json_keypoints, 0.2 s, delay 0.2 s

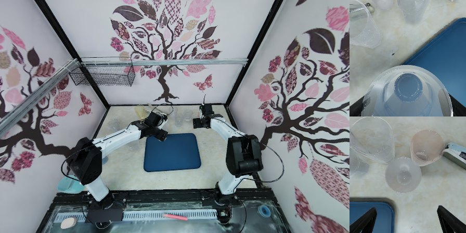R 436 -260 119, 53 2 -85, 7 -100 2, 89. L 368 26 119, 43 -31 -85, -60 -80 -1, 83. Camera -61 -59 800, 64 -1 -77, -2 -100 0
{"right": {"points": [372.2, -262.1, 220.2, 432.3, -205.1, 117.5, 439.7, -314.1, 119.6]}, "left": {"points": [316.5, 63.4, 221.4, 336.9, -14.9, 118.8, 398.7, 67.4, 120.0]}}

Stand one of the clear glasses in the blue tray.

{"right": {"points": [388.9, -263.5, 219.5, 449.4, -201.4, 119.8, 460.9, -311.2, 119.5]}, "left": {"points": [315.8, 53.9, 208.7, 343.5, -17.9, 108.6, 392.2, 44.0, 108.6]}}
